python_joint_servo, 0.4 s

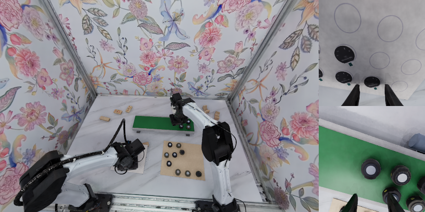R joints 24 128 109 -61 2 6, 441 -114 78, 18 7 -98, 31 -95 -1, 42. L joints -46 87 43 -43 -4 -56, 176 144 27, 10 1 -100, 18 -98 1, 37. Camera -44 -36 809, 65 4 -76, 6 -100 -1
right.servo_j([0.411, 2.236, 1.911, -1.058, 0.029, 0.098])
right.gripper.move(0.042)
left.servo_j([-0.806, 1.514, 0.755, -0.756, -0.066, -0.975])
left.gripper.move(0.037)

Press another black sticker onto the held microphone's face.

right.servo_j([0.445, 1.867, 1.428, -0.730, 0.038, 0.178])
right.gripper.move(0.045)
left.servo_j([-0.802, 1.521, 0.742, -0.735, -0.062, -0.969])
